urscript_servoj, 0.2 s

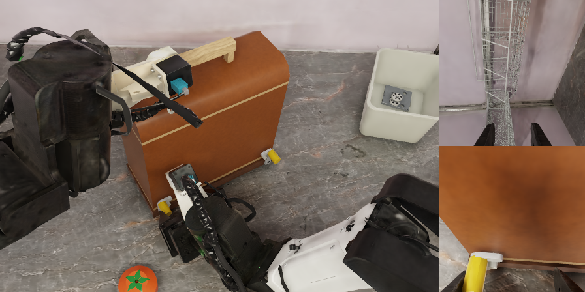R joints 54 111 40 40 20 8, 310 31 44, 75 46 -48, 54 -84 4, 70. L joints -44 74 59 3 -52 76, 363 137 335, 98 14 -14, -13 -9 -99, 30. Camera -29 0 681, 59 -4 -81, -2 -100 4
servoj([0.9462, 1.9370, 0.7036, 0.6996, 0.3422, 0.1439]) # right
rq_move(61) # right
servoj([-0.7736, 1.2898, 1.0366, 0.0441, -0.9138, 1.3313]) # left
rq_move(173) # left

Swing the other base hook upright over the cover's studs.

servoj([0.9404, 1.9265, 0.7003, 0.7012, 0.3693, 0.1444]) # right
rq_move(62) # right
rq_move(171) # left
